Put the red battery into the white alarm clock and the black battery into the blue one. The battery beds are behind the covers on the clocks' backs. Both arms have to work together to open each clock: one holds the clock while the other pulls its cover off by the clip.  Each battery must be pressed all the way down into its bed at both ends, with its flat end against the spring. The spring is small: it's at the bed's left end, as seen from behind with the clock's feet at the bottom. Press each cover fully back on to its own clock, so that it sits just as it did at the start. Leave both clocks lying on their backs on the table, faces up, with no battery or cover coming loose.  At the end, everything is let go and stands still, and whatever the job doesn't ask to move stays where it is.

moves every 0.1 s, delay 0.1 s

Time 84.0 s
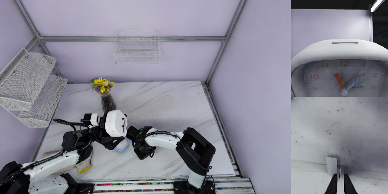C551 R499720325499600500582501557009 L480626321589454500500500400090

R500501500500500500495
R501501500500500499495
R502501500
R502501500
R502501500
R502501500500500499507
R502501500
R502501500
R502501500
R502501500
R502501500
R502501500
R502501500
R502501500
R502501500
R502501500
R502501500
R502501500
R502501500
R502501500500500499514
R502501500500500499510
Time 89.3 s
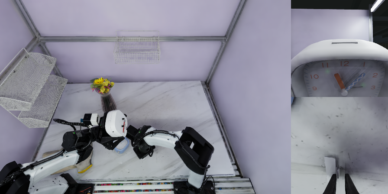C551 R499720326501600501582499557012 L480626321589454500500500400090

R494491502
R496492501
R496492501
R496492501
R496492501
R497492500
R497492500
R497492500
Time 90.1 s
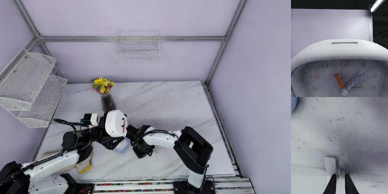C551 R498720327500600501582499557012 L480626321589454500500500400090

R498493500
R500494499
R502496498
R502497498
R501497499
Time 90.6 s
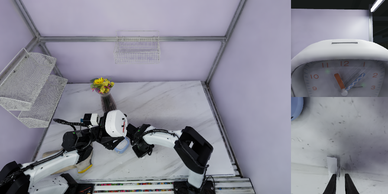C551 R497719327500600500582500557012 L480626321589454500500500400090

R500497501
R499498501
R499498501
R498498501
R499498501
R499498501
R499498501
R499498501
hold
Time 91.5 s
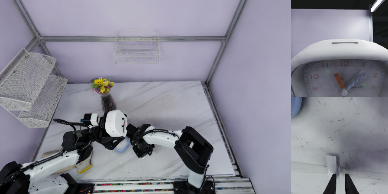C551 R498718327500600500583500556012 L480626321589454500500500400090

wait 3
R497500501
R495500501
R495501501
R497504501
R500508500
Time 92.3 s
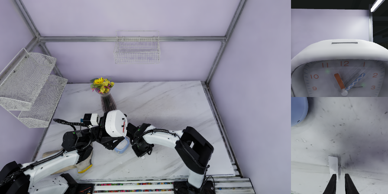C551 R496717327498600501583501556012 L480626321589454500500500400090

R500509499
R500511499
R501512498
R502512498
R503512497498500497500
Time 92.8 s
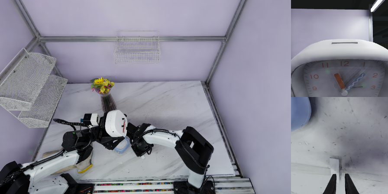C551 R495717328497600502583502556012 L480626321589454500500500400090

R504512496498500497500
R505512496498500497500
R505512496498500497500
R504510496498500497500
R503506497
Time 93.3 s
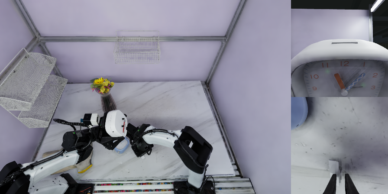C551 R496719328498600501583501556012 L480626321589454500500500400090

R501502499
hold
hold
R501501499500500500495
R501501499500500500495
R501500499500500499495
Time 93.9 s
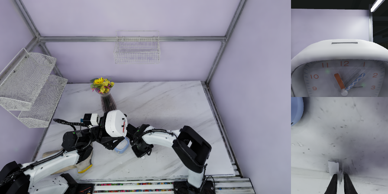C551 R496720327498600500583501556009 L480626321589454500500500400090

R502500499500500499495
R502501499500500499495
hold
hold
hold
R501501499500500499507
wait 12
R501491499
R501481499
R501467498498502506500
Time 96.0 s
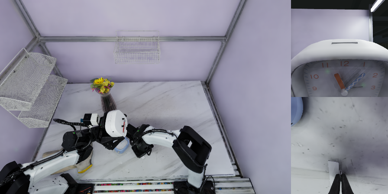C551 R496720327499600500583500555001 L480626321589454500500500400090

R499454499497504513500
R497440501496507521500
R496432502496509526500
R497431499494509527500
R496433496493508527500
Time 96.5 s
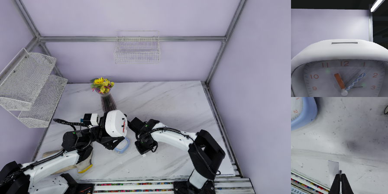C551 R498706327484599497586515549001 L480626321589454500500500400090

R495432495493507528500
R495431495494507528500
R494429494494507529500
R494428494494507530500
R494427493494508530500
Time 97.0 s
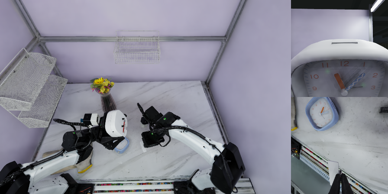C551 R499686326456590492583544535001 L480626321589454500500500400090

R495427493494508530500
R495425492495507530500
R495425492495507531500
R495424491496507531500
R495423491496507531500
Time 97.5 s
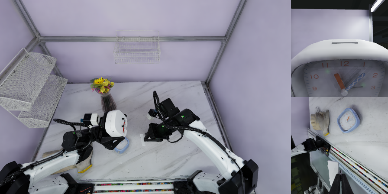C551 R499666325430571492569570518001 L480626321589454500500500400090

R494421492497507531500
R493419493498507532500
R492419494499507532500
R491418494499507532500
R485423494499507532500
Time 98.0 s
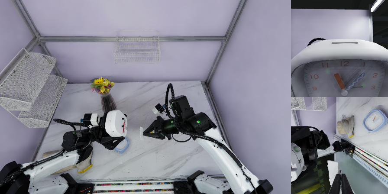C551 R498645323411546497546589502001 L480626321589454500500500400090

R480430494499507531500
R478449496500505524500
R480461499503504518500
R485469504506504513500
R489475504507504510500
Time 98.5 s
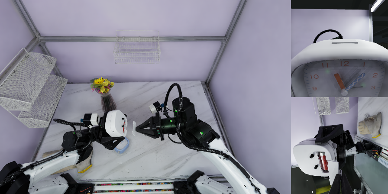C551 R490633321403524501524597492001 L480626321589454500500500400090

R492477503508504509500
R493480503508503507500
R493483503508503506500
R493483503508502506500
R495483502508502506500
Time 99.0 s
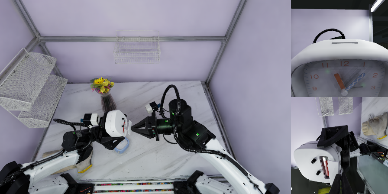C551 R486632321402521502521597491001 L480626321589454500500500400090

R498482503508502506500
R500481502508502506500
R501481501508501506500
R501482501508501506500
R501482500508501505500
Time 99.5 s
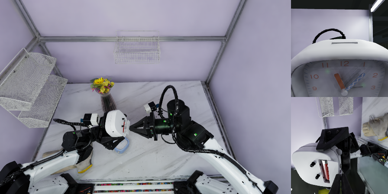C551 R485632322402520503520598491001 L480626321589454500500500400090

R501484500507501505500
R502486500506501504500
R503487500505501503500
R503488500505501503500
R502489500504500503500
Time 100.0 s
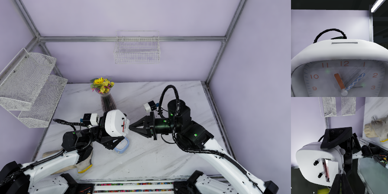C551 R484630322402518505518598494001 L480626322589454500501501400090

R501493499503499502500
R499497499
hold
R500502498
R500504499
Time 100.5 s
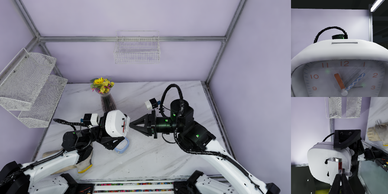C551 R485627322401514507514599499001 L480626321589454500500500400090

R499505499498499498500
R499506499498500498500
R499505500498500498500
R500504501
R500503501
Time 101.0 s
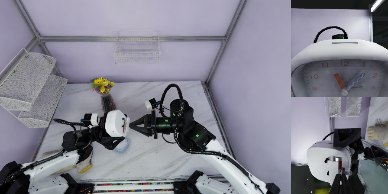C551 R485627322401515505515599498001 L480626321589454500500500400090

hold
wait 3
R497501499500499501500
R494503498499498501500
R493504498499497501500
R491505498499497501500
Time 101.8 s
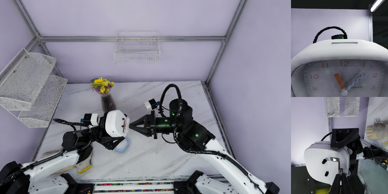C551 R485628322401516505516599497001 L480626321589454500500500400090

R490506498
R489506499
R490507501
R492507501
R494508500
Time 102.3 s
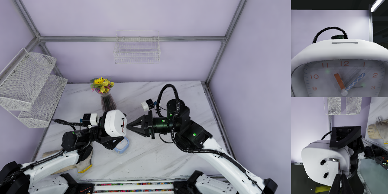C551 R482628321401515503515599499001 L480626322589454500501501400090

R494509500 L502501501
R494509500 L502501501
R495509500 L502502501
R496509500 L503502500
R496510499497499499500 L503502500
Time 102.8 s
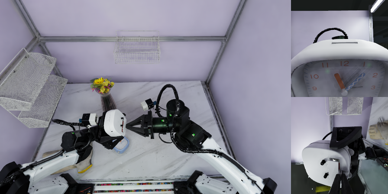C551 R482627321401513503513599499001 L480625322588453500501502400090

R496510499497499499500 L503503500
R499506499 L502501500
R500505499
R500505499
R500505499
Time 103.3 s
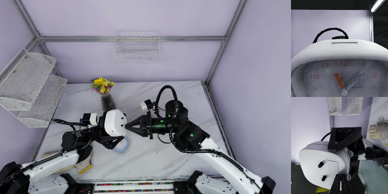C551 R481628321401513503513599499001 L480626322589454501501501400090

R500505499
R500505499
R500505499
R500505499
R500505499
R500505499
R500505499
R500505499498500498514
R500505499498500498507
R500504499
R500504499
R500504499
R500504498
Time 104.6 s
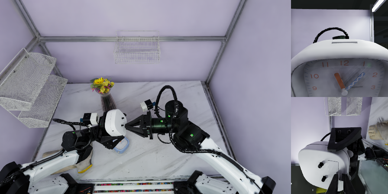C551 R481629322401514504514599498007 L480626322589454501501500400090

R500504498
R505502499
R509500499
R512498499
R511497499 L499498499
R512494499 L498496499
R513490499 L497495498503499498490
R515488499503500502500 L496494499503499498490
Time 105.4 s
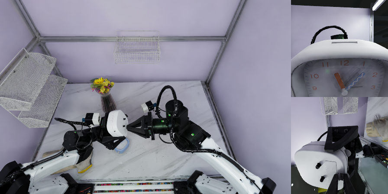C551 R482631321401516502516599494007 L481628322590456501500498400090

R516486499504501502500 L496494500503498497490
R516485499504501502500 L495493500503498497490
R513484499505501502500 L496494500502498497490
R511481498506501504500 L498498502
R509479498508501505500 L499500502
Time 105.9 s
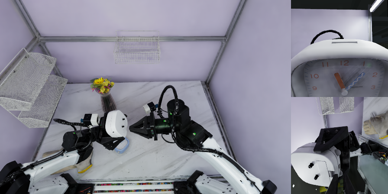C551 R485633321402519500519598490007 L481626321589454499499501400090

R509477499508501505500 L500502502
R508478500508501505500 L500502502
R508478500508502505500 L501502501
R507479499508501505500 L501503501
R504485498506501504500 L501503500
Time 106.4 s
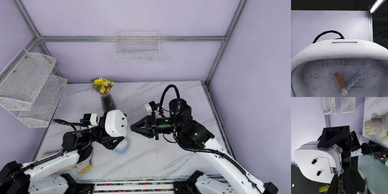C551 R486630321402517501517598493007 L480626321588453500500501400090

R502492501504500502500 L500502501
R499498502 L500503501
R499500503 L501502500
R498501502 L501502500
R498501502 L500502500
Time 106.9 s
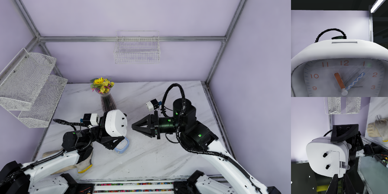C551 R487627320401515502515599498007 L480626322588453500501501400090

R499501502
hold
hold
hold
R505500510500504500509 L496508499
R511501520499509500509 L491516500
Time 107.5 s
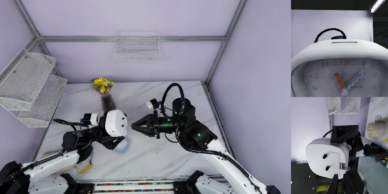C551 R487627321401515502515599497008 L480626322589454500501500400090

R516501527499512500514 L488526503499500508490
R518501529499512500509 L488532506498500515490
R512501519499508500505 L491535509497501522490
R506501509499504500500 L495539511496502525490
L500545516494502528490
